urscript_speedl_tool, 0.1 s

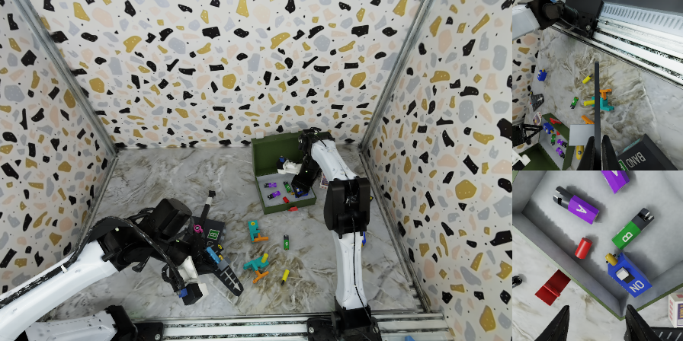R 168 788 568, -12 99 -4, 52 9 85, 53. L -111 655 232, 66 75 -6, -70 58 -42, 5. Camera 884, 0 77 64, 100 0 0

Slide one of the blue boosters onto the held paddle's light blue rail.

speedl(in_tool([-0.004, -0.007, -0.003, -0.04, -0.01, 0.75]), a=5) # right
rq_move(107) # right
speedl(in_tool([0.000, 0.000, 0.000, 0.00, 0.00, 0.00]), a=5) # left
rq_move(255) # left
